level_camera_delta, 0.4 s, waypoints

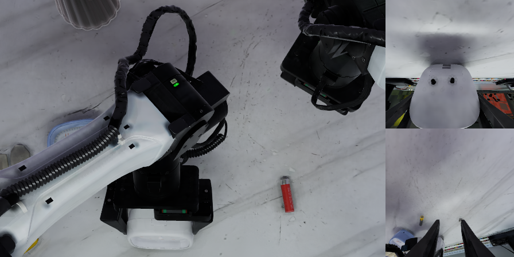R 159 642 180, -1 100 1, 84 1 -53, 36. L -47 690 -3, -1 82 -57, 100 -1 -2, 91. Camera 753, 0 98 19, 100 0 0

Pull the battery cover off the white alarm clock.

R500500499500500500499 L505469515544504498487
